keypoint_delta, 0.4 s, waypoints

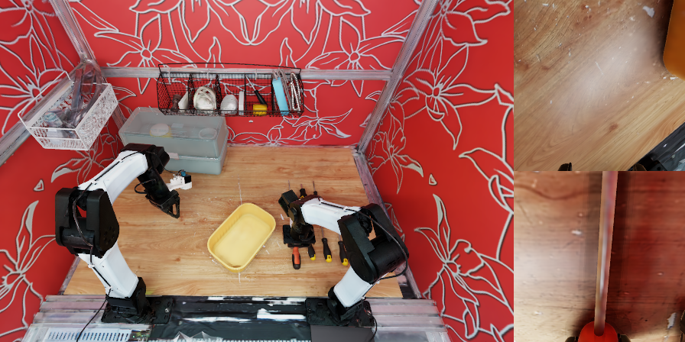R 150 834 371, 0 100 -3, 100 0 -1, 22. L -277 715 432, 27 94 -22, 76 -34 -56, 35. Camera 850, 1 75 66, 100 -1 0

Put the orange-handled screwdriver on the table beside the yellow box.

R501500504523500502479500503 L500500500497502502503499497
